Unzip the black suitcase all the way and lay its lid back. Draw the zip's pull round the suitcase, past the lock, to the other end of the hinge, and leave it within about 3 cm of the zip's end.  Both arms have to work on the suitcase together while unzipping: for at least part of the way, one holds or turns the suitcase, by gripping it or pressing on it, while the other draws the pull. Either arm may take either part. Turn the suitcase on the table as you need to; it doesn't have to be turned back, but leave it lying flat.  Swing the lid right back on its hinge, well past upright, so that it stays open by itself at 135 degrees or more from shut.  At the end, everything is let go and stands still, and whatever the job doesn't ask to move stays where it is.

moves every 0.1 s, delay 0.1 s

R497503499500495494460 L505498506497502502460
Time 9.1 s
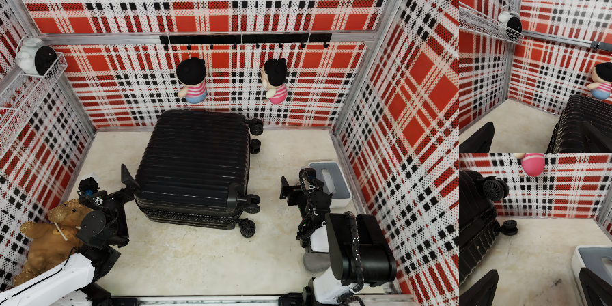C550 R559688380492518598600502508091 L413652360467486593593478530091

R494505498500489487460 L510497512493504505460
R490507497501484482460 L516494517491507506460
R488508496502482479460 L519492519490508507460
R485509495503480478460 L519497520488509508460
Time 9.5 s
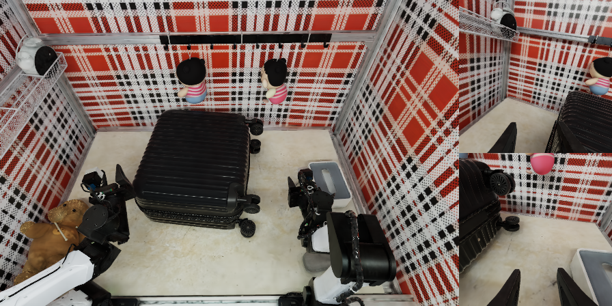C550 R558690380485519597598489518023 L416650363471490595595484527023

R484507494504478478477 L519500520486509508478
R485506494506478478500 L519502519485510508500
R484504493507477478500 L519501518485510508500
R483505493508477479500 L519503518485510508500
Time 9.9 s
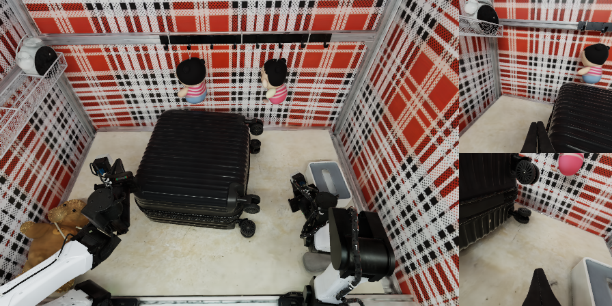C550 R555693378471522593589469535000 L421649369479501598598494521000

R483503493509477479500 L519504517484510508500
R484503493511477480500 L518504516484510507500
R485501493512476480500 L517503515484510507500
R485501492513476481500 L517503514484510506500
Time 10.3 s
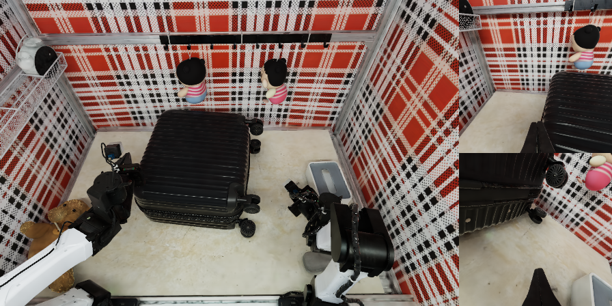C550 R551695375457522587572450548000 L426649374487514598599503512000

R484500491514476482500 L517504513484510506500
R483502489514476483500 L517504512484510506500
R483504488514476484500 L516504511484510505500
R483503488515477484500 L515504510484510505500
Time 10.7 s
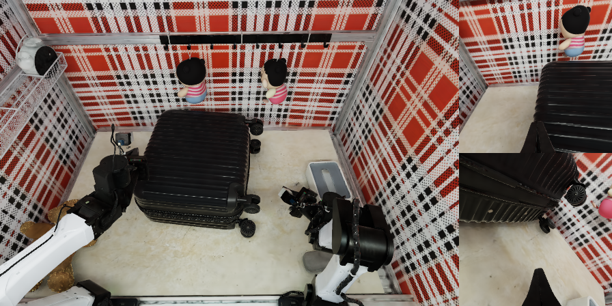C550 R547696373443520579551433554000 L432649378495528596600509502000

R482503488516477485500 L515504509484510504500
R482502487517477486500 L514504507484509504500
R482503487517477487500 L514505507484509503500
R482502486518478488500 L514505506484509503500
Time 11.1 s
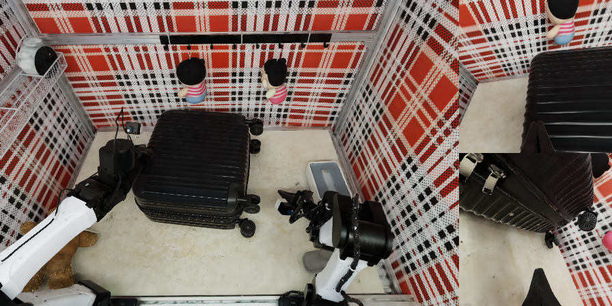C550 R543697370431518571532420551000 L436650381501541591599512493000

R481502486519478489500 L513506505484509502500
R479501485519478491500 L513507504484509502500
R477500486519477491500 L513507503484509501500
R474498486520477492500 L513509503483509501500
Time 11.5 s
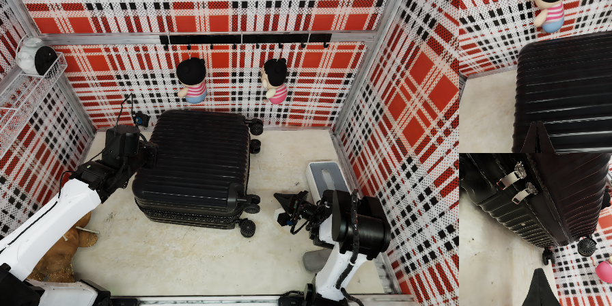C550 R538697367420514558511408537000 L441651383508556583598511482000

R471498485520476493500 L513511503482509500500
R469500485517477495500 L513515502481509500500
R471499486515479496500 L512517500481508500500
R475499488512483498500 L510517498483507500500
